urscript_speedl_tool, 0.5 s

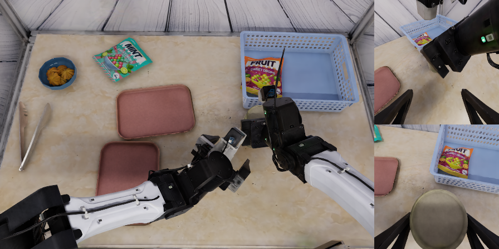R 205 746 350, -8 76 65, 99 -1 13, 85. L 113 720 260, 56 51 64, 75 1 -66, 86. Camera 856, 1 91 42, 100 -1 0

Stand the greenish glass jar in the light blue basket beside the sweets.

speedl(in_tool([-0.001, 0.001, 0.001, 0.00, 0.00, 0.00]), a=5) # right
rq_move(0) # right
speedl(in_tool([0.000, 0.000, 0.000, 0.00, 0.00, 0.00]), a=5) # left
rq_move(0) # left
